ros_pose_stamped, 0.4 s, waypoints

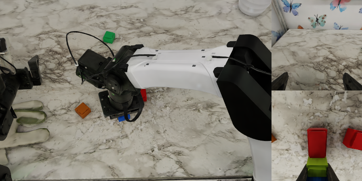R 221 32 41, 17 4 -99, 27 -96 0, 31. L 348 315 103, 96 2 -28, 3 -100 0, 91. Camera -115 1 697, 52 -1 -86, -2 -100 0
right_pose: {position: {x: 0.2214, y: 0.0322, z: 0.0413}, orientation: {x: -0.987, y: -0.138, z: -0.085, w: 0.010}}
right_gripper: {position: 0.0308}
left_pose: {position: {x: 0.3475, y: 0.3149, z: 0.1026}, orientation: {x: -0.800, y: -0.009, z: -0.600, w: 0.008}}
left_gripper: {position: 0.0910}

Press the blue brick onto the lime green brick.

right_pose: {position: {x: 0.2207, y: 0.0325, z: 0.0411}, orientation: {x: -0.987, y: -0.140, z: -0.083, w: 0.011}}
right_gripper: {position: 0.0222}
left_pose: {position: {x: 0.3476, y: 0.3148, z: 0.1027}, orientation: {x: -0.800, y: -0.009, z: -0.600, w: 0.008}}
left_gripper: {position: 0.0887}
